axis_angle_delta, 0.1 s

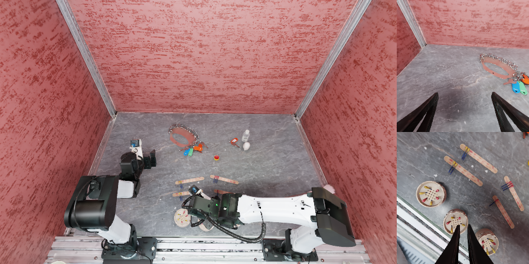R 122 14 95, 36 20 -91, 68 -72 11, 13. L 388 308 99, 93 -2 -37, 0 -100 7, 92. Camera -124 56 882, 63 -1 -77, 1 -100 1

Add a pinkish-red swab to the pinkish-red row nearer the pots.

right position: -0.5 0.2 -1.4; rotation: 0.22 0.83 0.52 2.1; gripper: 1.3
left position: 0.0 0.0 0.0
